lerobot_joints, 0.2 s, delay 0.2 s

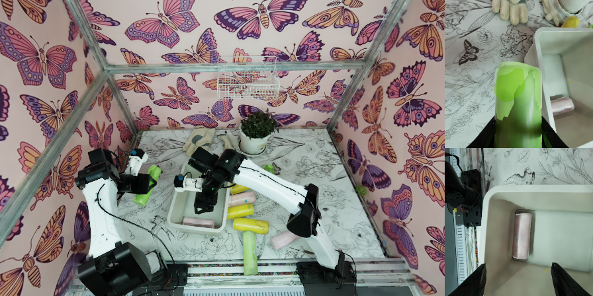R joints 61 128 134 -77 -18 -20, 196 154 199, -13 44 -89, 98 -5 -17, 69. L joints 27 73 74 -74 31 35, 263 341 221, 45 -36 -81, -29 -92 25, 42. Camera -118 72 883, 63 0 -77, -1 -100 -1
{"right_j1.pos": 61.1, "right_j2.pos": 127.9, "right_j3.pos": 134.5, "right_j4.pos": -76.8, "right_j5.pos": -18.4, "right_j6.pos": -20.3, "right_grip.pos": 76, "left_j1.pos": 26.7, "left_j2.pos": 73.5, "left_j3.pos": 73.6, "left_j4.pos": -73.5, "left_j5.pos": 31.1, "left_j6.pos": 35.0, "left_grip.pos": 46}

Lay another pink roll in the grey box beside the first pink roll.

{"right_j1.pos": 55.4, "right_j2.pos": 103.6, "right_j3.pos": 101.3, "right_j4.pos": -79.8, "right_j5.pos": -16.7, "right_j6.pos": -37.3, "right_grip.pos": 80, "left_j1.pos": 26.7, "left_j2.pos": 73.5, "left_j3.pos": 73.6, "left_j4.pos": -73.5, "left_j5.pos": 31.1, "left_j6.pos": 35.0, "left_grip.pos": 22}
